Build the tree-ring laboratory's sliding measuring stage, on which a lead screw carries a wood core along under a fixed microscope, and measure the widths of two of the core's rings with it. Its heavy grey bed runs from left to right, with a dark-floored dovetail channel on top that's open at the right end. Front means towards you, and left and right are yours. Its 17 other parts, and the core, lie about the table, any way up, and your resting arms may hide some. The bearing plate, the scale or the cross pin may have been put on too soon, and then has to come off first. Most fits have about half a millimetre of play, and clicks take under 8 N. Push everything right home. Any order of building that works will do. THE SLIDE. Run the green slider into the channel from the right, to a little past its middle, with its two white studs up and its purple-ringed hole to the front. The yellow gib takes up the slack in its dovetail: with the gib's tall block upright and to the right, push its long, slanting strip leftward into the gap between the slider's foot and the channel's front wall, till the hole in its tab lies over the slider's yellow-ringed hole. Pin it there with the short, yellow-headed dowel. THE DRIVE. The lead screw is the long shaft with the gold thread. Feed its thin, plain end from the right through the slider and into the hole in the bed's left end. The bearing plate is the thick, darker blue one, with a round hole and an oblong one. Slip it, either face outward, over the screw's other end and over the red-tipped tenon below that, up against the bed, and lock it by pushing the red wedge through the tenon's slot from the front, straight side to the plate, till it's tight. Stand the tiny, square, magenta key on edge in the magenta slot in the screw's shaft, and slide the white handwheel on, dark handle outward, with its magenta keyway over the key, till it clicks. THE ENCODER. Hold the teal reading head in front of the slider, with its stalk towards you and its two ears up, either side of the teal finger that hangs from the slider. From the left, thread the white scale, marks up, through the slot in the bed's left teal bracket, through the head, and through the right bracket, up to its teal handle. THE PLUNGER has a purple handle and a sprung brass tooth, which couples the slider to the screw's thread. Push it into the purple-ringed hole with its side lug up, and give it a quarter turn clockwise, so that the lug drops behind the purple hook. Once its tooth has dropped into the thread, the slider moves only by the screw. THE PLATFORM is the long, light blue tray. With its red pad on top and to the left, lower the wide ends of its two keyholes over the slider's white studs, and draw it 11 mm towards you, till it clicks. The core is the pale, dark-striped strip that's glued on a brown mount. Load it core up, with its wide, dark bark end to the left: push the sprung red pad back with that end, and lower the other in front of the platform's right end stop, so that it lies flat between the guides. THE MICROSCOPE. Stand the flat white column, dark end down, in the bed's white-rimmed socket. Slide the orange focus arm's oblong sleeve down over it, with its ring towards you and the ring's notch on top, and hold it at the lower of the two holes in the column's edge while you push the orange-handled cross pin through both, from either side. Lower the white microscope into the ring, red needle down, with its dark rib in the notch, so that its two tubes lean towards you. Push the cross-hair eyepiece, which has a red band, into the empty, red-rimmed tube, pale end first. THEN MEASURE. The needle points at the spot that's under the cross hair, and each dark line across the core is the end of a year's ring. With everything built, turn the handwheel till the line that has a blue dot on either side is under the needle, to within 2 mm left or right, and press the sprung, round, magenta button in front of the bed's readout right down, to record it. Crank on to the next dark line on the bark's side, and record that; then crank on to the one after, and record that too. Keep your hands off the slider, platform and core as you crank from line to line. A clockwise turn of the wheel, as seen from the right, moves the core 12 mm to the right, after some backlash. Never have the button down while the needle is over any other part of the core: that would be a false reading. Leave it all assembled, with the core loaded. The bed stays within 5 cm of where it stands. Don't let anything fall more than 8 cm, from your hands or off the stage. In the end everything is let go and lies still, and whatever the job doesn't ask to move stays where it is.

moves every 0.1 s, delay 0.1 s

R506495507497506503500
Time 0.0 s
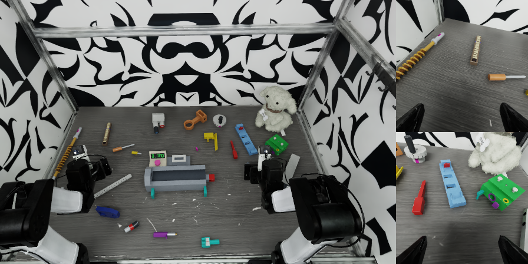C550 R562701378506549587600491499089 L396699376475543587595493531090

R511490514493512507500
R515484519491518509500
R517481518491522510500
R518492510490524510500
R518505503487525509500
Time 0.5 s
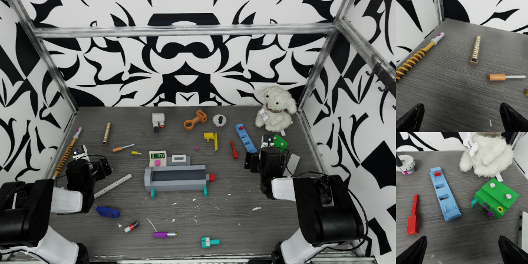C550 R565696386513555582599498485089 L396699376475543587595493531090

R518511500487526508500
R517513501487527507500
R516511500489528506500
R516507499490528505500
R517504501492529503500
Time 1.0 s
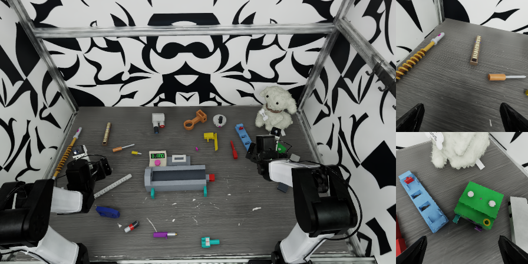C550 R570698389529567568590504457089 L396699376475543587595493531090

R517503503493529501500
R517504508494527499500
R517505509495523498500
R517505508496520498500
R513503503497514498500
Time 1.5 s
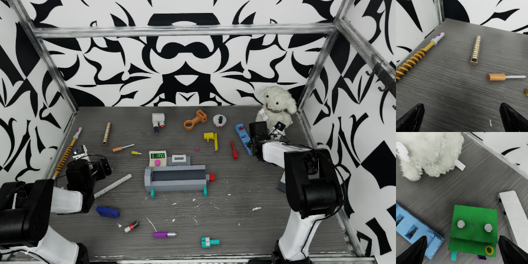C550 R574699395545572553574504433089 L396699376475543587595493531090

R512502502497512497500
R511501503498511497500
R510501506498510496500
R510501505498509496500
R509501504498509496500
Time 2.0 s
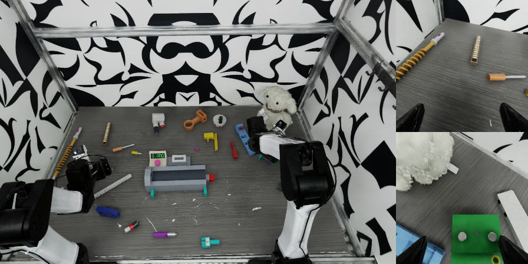C550 R576700398551573547566503425089 L396699376475543587595493531090

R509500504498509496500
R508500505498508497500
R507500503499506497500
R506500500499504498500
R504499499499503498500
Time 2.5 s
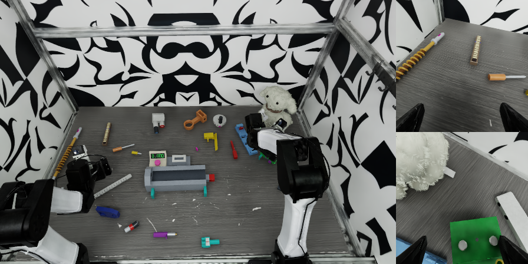C550 R578701401555572542561501420089 L396699376475543587595493531090

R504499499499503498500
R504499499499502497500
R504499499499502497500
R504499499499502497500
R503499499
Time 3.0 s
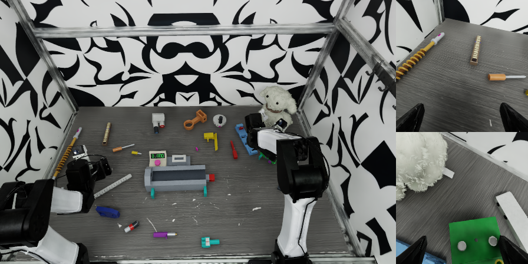C550 R578701400556572542560500420089 L396699376475543587595493531090

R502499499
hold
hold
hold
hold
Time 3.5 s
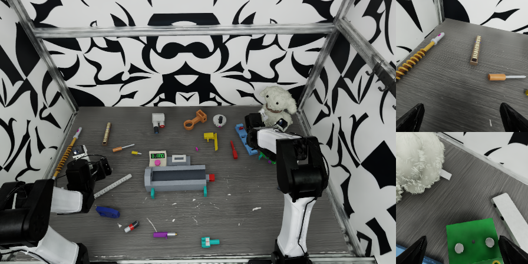C550 R579701400558571540558499419089 L396699376475543587595493531090

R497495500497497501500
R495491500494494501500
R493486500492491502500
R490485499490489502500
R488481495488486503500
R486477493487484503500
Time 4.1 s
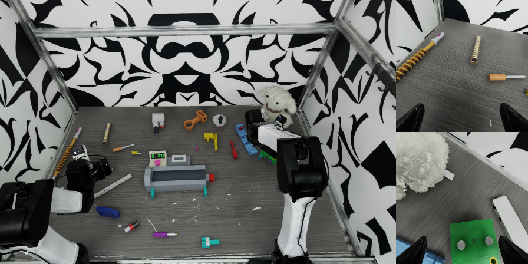C550 R578698401556574538562493422089 L396699376475543587595493531090

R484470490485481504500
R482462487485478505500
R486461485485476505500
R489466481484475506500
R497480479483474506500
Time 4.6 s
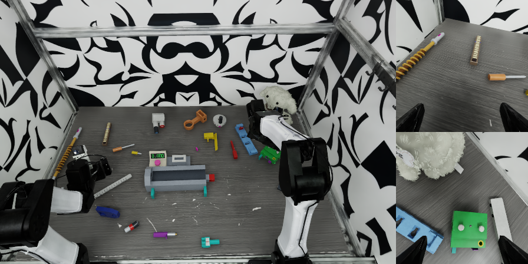C550 R574689399546581535577483438089 L396699376475543587595493531090

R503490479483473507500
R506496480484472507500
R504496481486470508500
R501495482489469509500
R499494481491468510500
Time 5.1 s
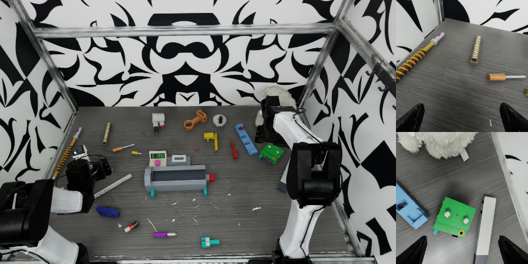C550 R578687393533590528591478465089 L396699376475543587595493531090

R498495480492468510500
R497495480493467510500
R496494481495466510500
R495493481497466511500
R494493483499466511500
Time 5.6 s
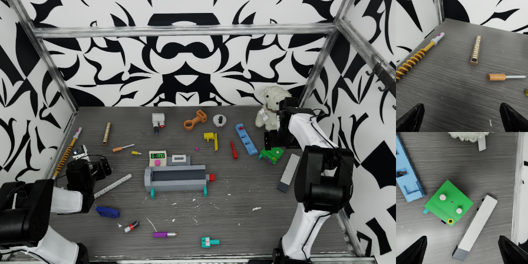C550 R583688387516595525599484498089 L396699376475543587595493531090

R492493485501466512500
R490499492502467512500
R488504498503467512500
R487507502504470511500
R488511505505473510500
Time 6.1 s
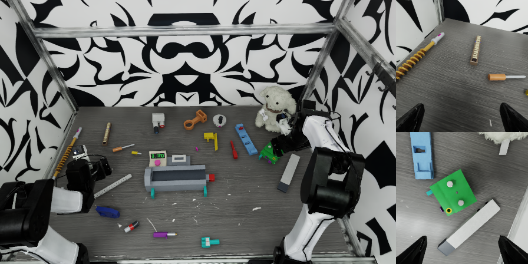C550 R585687384499596526595493530089 L396699376475543587595493531090

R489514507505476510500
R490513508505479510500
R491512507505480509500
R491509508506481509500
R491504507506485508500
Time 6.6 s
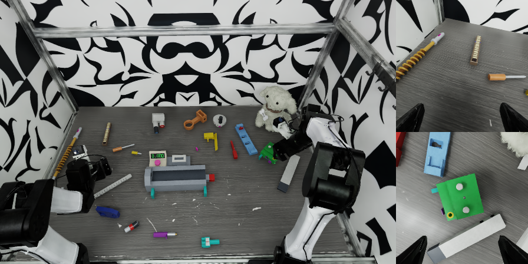C550 R586693385487596526587498550089 L396699376475543587595493531090

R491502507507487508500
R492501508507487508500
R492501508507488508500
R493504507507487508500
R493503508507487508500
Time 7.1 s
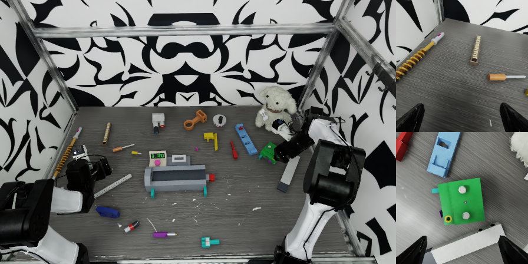C550 R586696386481594527580499560089 L396699376475543587595493531090

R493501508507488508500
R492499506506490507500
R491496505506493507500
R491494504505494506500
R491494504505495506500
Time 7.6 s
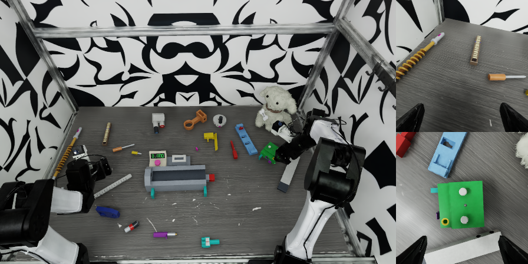C550 R586698388476593528575499566089 L396699376475543587595493531090

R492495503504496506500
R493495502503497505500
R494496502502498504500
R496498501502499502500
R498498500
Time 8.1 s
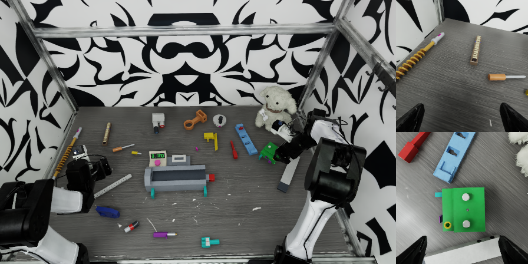C550 R585697388471591530573500568089 L396699376475543587595493531090

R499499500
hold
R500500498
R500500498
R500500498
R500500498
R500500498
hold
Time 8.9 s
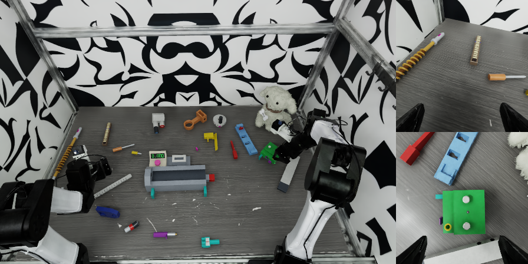C550 R584697389470590531573501569089 L396699376475543587595493531090

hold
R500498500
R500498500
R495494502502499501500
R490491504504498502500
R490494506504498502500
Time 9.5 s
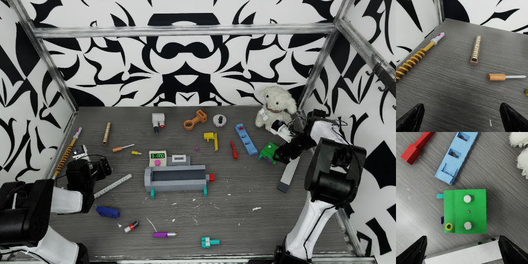C550 R584697388470590531572500569089 L396699376475543587595493531090

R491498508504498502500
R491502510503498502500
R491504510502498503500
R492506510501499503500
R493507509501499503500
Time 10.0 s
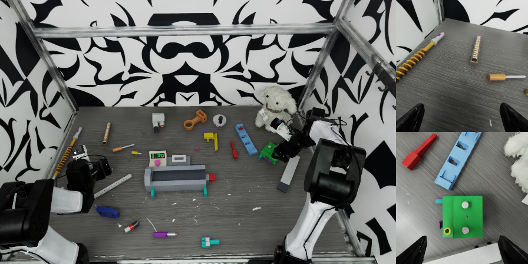C550 R583695390470589534571497570089 L396699376475543587595493531090

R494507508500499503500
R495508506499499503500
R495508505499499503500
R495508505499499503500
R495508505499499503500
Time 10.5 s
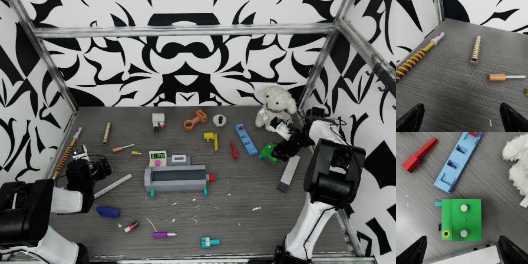C550 R582695391469588536571496570089 L396699376475543587595493531090

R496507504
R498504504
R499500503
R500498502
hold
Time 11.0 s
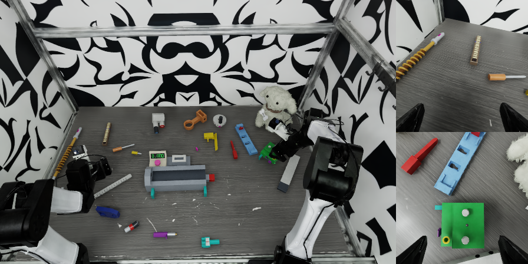C550 R581697393467588535571499571089 L396699376475543587595493531090

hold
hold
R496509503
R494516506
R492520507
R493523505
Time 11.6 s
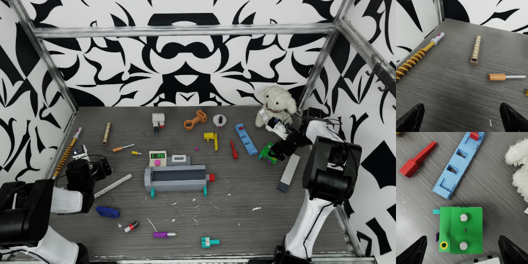C550 R580698395467587536570498571089 L396699376475543587595493531090

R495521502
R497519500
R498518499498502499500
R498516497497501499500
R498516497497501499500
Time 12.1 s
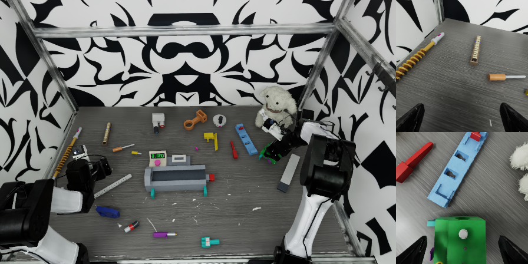C550 R578703397466587536570497571089 L396699376475543587595493531090

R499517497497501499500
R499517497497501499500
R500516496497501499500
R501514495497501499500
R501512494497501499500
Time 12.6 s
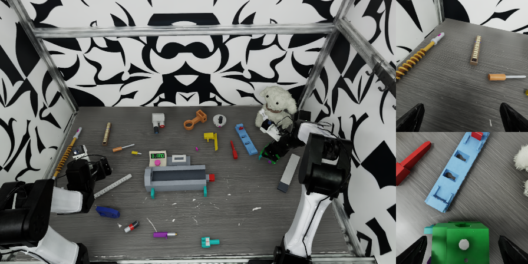C550 R576705398466587536570498571089 L396699376475543587595493531090

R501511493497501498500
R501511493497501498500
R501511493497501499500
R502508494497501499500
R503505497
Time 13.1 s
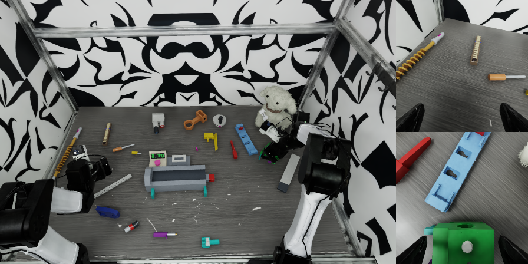C550 R576707398466587535571499571089 L396699376475543587595493531090

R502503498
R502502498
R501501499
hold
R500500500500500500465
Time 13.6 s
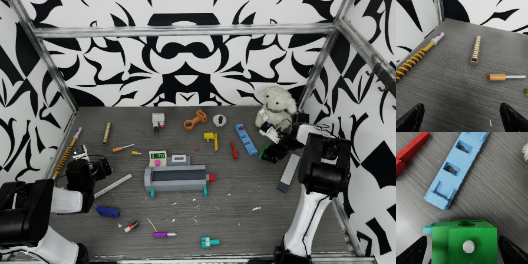C550 R577708397467588534571499570089 L396699376475543587595493531090

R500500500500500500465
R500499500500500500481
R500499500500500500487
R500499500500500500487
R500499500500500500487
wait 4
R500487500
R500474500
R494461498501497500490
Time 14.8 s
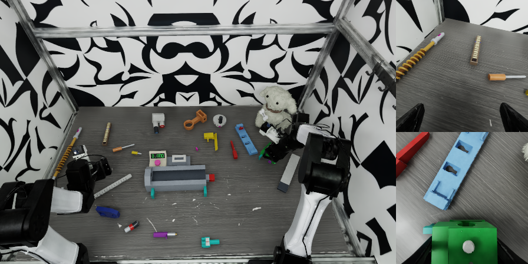C550 R577708397467588534571500570068 L396699376475543587595493531090

R488450496502495500490
R475439492505490499490
R462429487507485499490
R455436485509482499490
R454448485508480500490
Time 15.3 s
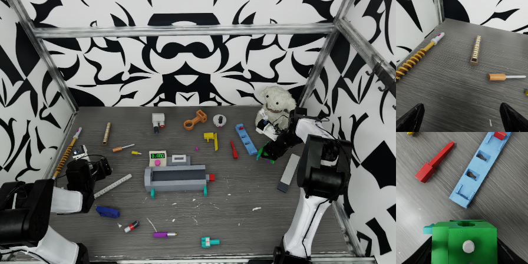C550 R570698391465590526566504575068 L396699376475543587595493531090

R460463486507482501490
R460476485505482502490
R458481484506481502490
R457482484506481503490
R455482481507480504490
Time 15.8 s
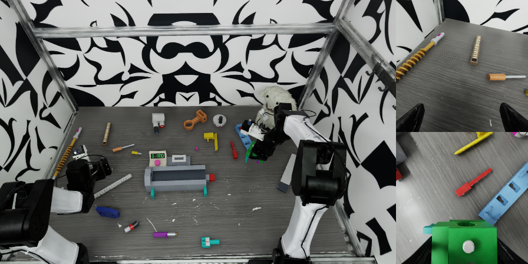C550 R555693385462591518549503587068 L396699376475543587595493531090

R456482481507479504490
R459482481507480504490
R458482480508480505490
R458482478507479505490
R461483478507481506490
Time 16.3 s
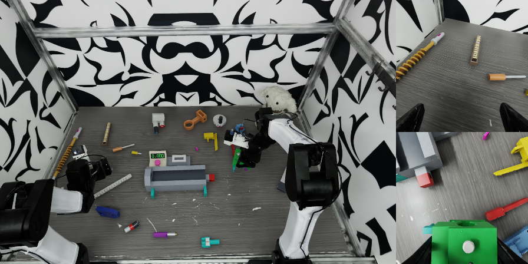C550 R540695377458591508527504596068 L396699376475543587595493531090

R461486480507481506490
R464489480507483506490
R467490483507485506490
R471489488507488507490
R475488493508490507490
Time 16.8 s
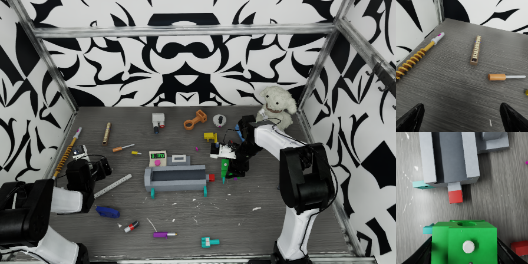C550 R528698367457590498507506600068 L396699376475543587595493531090

R478487496508492507490
R480487497507493507490
R482485498507494507490
R483484499507495506490
R483485500506496506490
